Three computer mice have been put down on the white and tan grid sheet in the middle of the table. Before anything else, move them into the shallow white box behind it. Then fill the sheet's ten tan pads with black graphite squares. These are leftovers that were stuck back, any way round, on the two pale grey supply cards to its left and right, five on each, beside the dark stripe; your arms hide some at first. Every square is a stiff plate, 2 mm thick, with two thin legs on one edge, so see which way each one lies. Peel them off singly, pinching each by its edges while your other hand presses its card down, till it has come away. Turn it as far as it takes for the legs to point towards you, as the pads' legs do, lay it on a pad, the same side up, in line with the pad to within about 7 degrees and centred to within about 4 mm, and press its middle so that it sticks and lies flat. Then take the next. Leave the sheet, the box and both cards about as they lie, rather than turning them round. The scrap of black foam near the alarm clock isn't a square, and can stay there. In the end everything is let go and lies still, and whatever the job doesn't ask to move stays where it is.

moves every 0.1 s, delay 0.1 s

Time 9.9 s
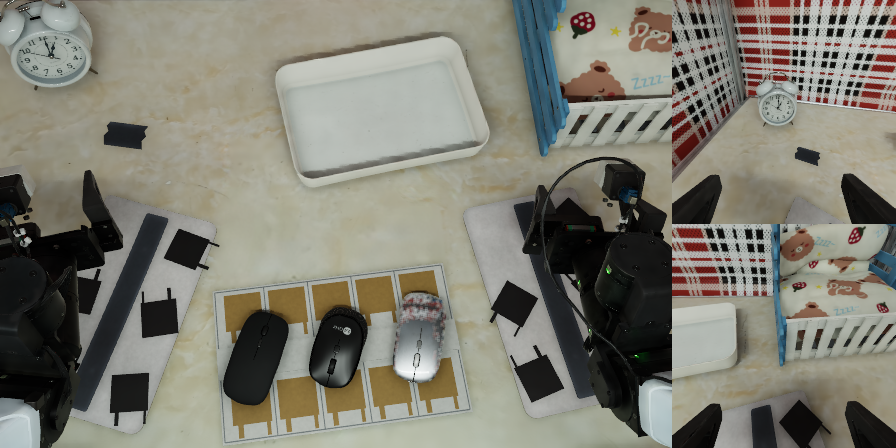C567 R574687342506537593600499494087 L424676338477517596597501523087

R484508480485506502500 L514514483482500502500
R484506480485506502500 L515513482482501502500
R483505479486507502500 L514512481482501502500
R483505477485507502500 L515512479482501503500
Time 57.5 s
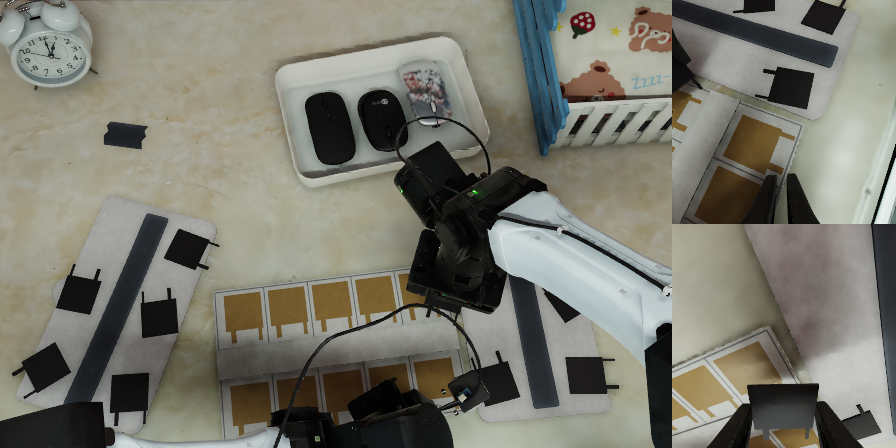C567 R536708317502600499596498470043 L529707283554575538549508413008

R469489504502489502500 L467435522493488483509
R468489504502489502500 L462441521491487485514
R468488504502488503500 L460445519491487487510
R468489503502488503500 L455450519492487488516
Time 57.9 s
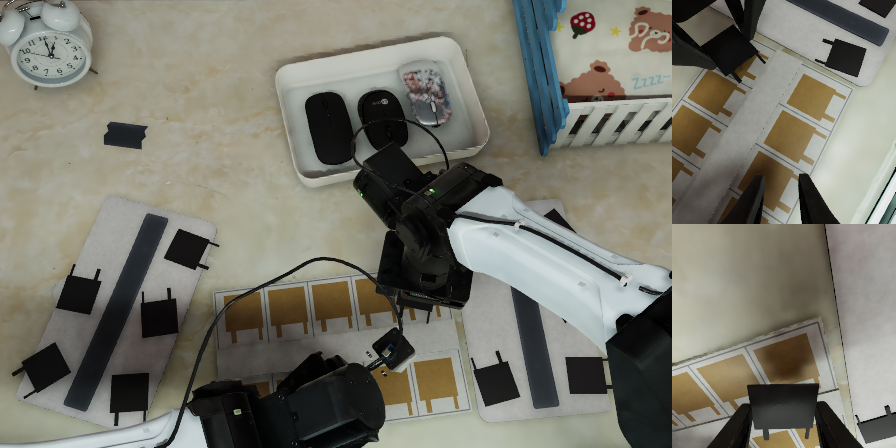C567 R526708318502600499598498481043 L506701290544582538564501423028

R468488502502488502500 L452455520493487490511
R467488502501488502500 L450459520494487491516
R467488502501487502500 L450462521495487492511
R469489501501487503500 L450464522497488493516
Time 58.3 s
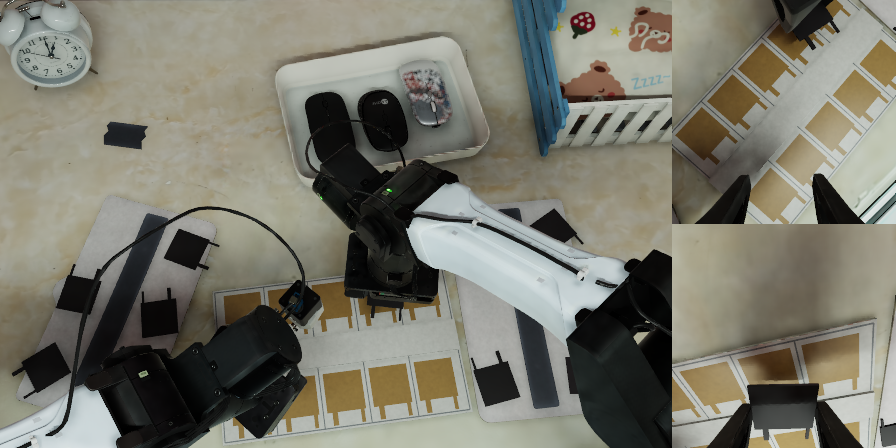C567 R518708318502600499599498490043 L484698294531589534577497437047

R469489500501487503500 L449465523499489494510
R469490500501488503500 L451463525502490494515
R468491500501488503500 L454460528506491494510
R472496500500489503500 L459455533510492495514
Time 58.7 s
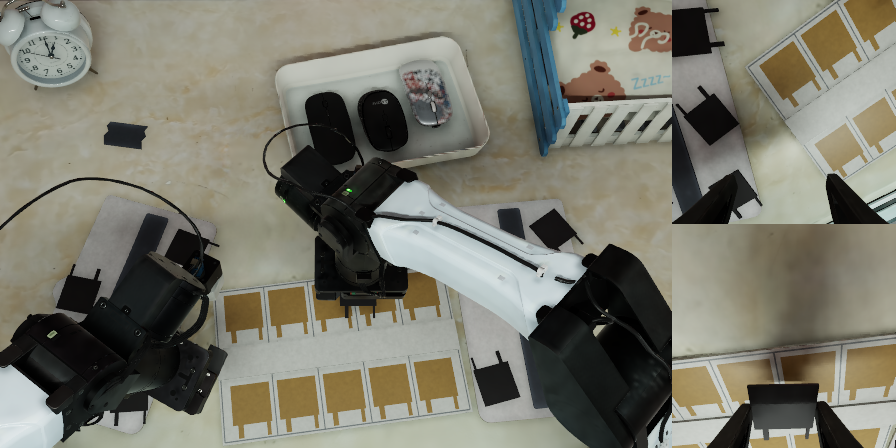C567 R509708318503600499600497501043 L459699296515596523590496456066

R475500499500490502500 L461452538513494496509
R482504499500492503500 L466453540515496497511
R487505500500494503500 L469457540516497498506
R490501501501496504500 L478462538518499498506
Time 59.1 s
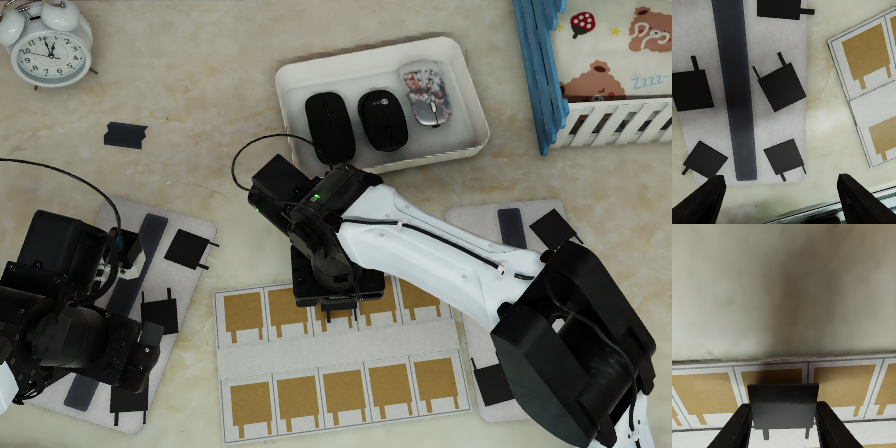C567 R504713318504600498600496509043 L440694298507599515596498471083

R490500502502497505500 L484463538520500498500
R491498501502497505500 L495464538522502497500
R492497500501497504500 L501464538523503497500
R492494500501497504500 L505465538523503496500
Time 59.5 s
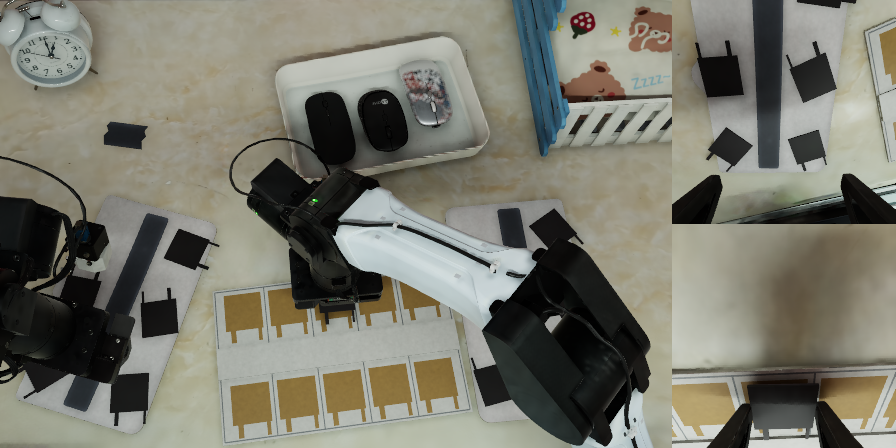C567 R504714318504600498600496509043 L434694298505599512596499474086

R492494500501498504500 L506465539524502496500
R492494500501498504500 L506465540524502496500
R492494500501498504500 L507465540524501496500
R493494499500498503500 L506468536522501496500
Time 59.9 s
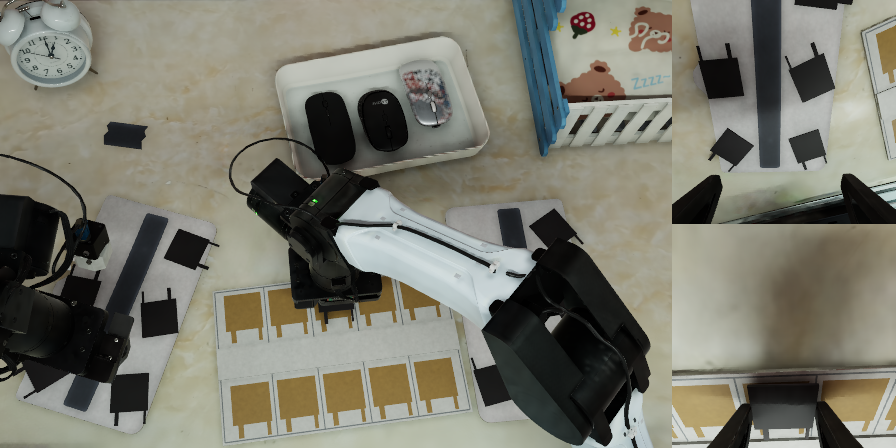C567 R503714318503600499600497509043 L434692299506599514596498472086

R494494499500498503500 L504476529518501497500
R496494499 L503487521513500498500
R497494501 L501494515508500499500
R498494501 L501497511505500500500
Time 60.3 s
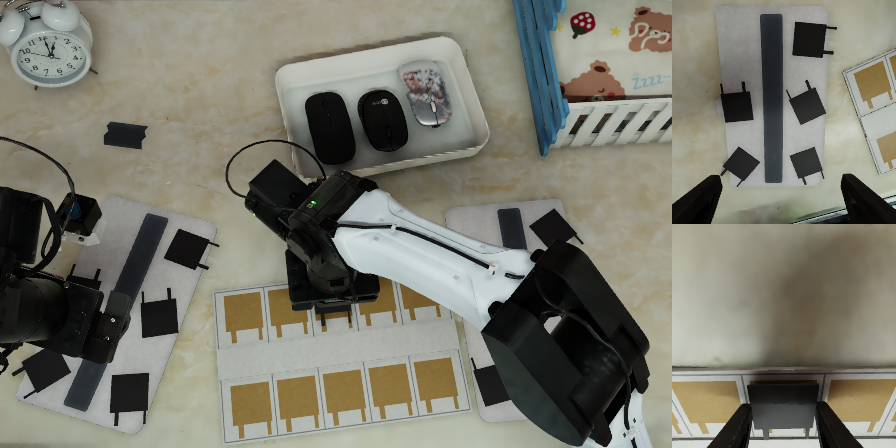C567 R502714318502600498599499511043 L435686305509596528596500471086

R498494502 L500499506
R499494502 L500500503
R499494502
R499495502
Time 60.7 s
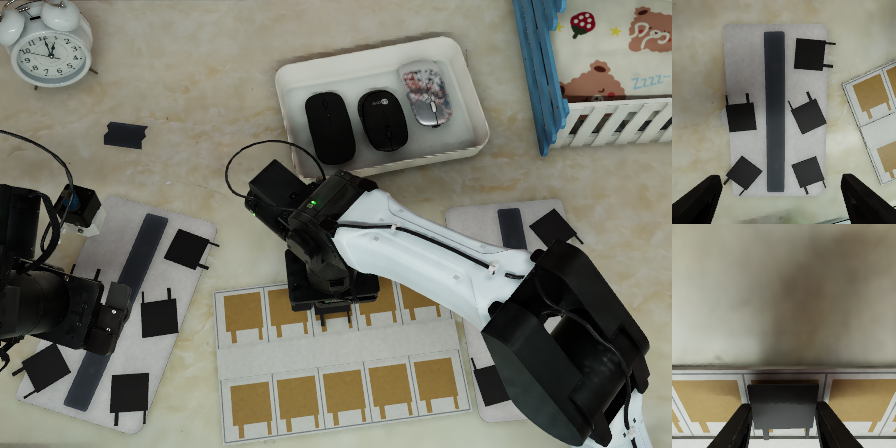C567 R502714318501600498599499512043 L436685308509595531596501471086

R499495502 L500501499
R499495502 L499501498
R499496501 L499501498
R499498501 L499501499
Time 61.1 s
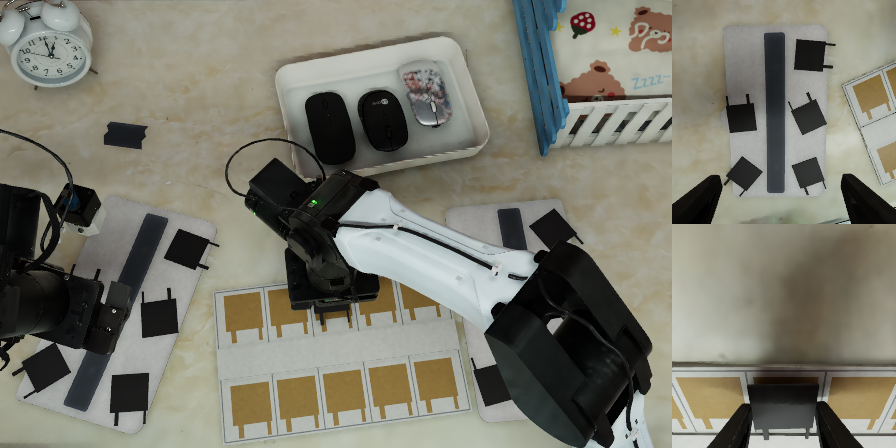C567 R502713318501600499599500512043 L436685308509594532596501471086

L499501499
L499501499
L499501499
hold
L499501499
R501503498500500499500 L494506497499504503500
R502505497499499498500 L489510496499509506500
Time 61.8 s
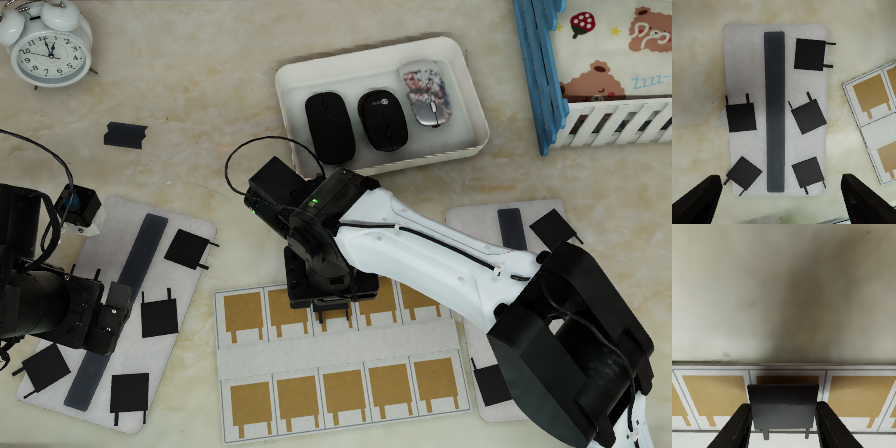C567 R502713318500600499599500512043 L436685308509595531596501471086

R503507496498499497500 L478520492498517510490
R503510496498499496500 L470529489497524514490
R504512496498500496500 L463536487496532518486
R504515495497500496500 L461538489495539520491
